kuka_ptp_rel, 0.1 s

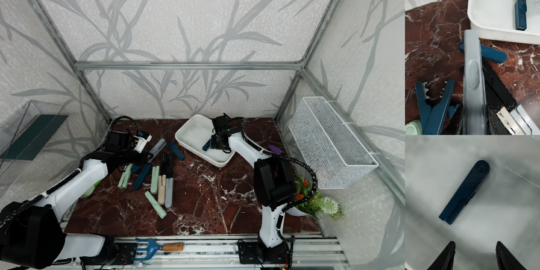R joints 20 114 90 -36 4 23, 465 -145 96, 47 11 -87, -2 -99 -14, 45. L joints -9 83 58 -25 16 12, 372 193 141, 55 -37 -75, -48 -87 8, 26. Camera -47 -60 795, 64 0 -77, -1 -100 0

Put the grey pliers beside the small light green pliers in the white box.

R: PTP_REL {A1 -0.27, A2 -2.06, A3 -2.34, A4 0.24, A5 -1.23, A6 -4.07}
R: GRIP(45.8)
L: PTP_REL {A1 -1.96, A2 5.00, A3 5.37, A4 -0.36, A5 -0.45, A6 -0.99}
L: GRIP(20.2)
